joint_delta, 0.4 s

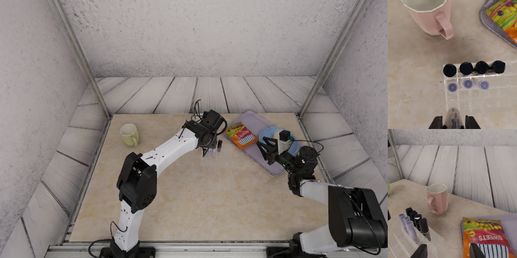R joints -4 84 29 51 -42 1, 388 -223 206, 79 60 -6, 60 -80 -7, 38. L joints -40 116 105 -49 -16 -27, 418 14 173, 55 -10 -83, -16 -99 1, 19. Camera -135 61 887, 66 0 -75, 0 -100 0

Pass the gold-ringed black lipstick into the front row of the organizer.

R500500500500500498501 L505503484515499500481
